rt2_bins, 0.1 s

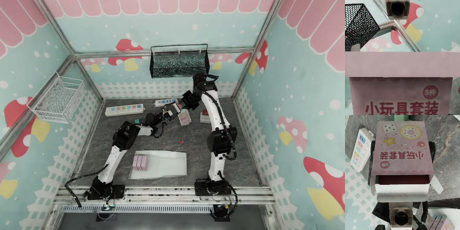R 410 -151 269, 26 56 -79, -60 -54 -58, 27. L 468 -120 181, 35 -86 36, -60 -51 -62, 65. Camera -152 -93 922, 60 0 -80, -3 -100 -2

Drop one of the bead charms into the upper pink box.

0 132 129 125 129 126 126 189 128 128 128 128 128 128 88
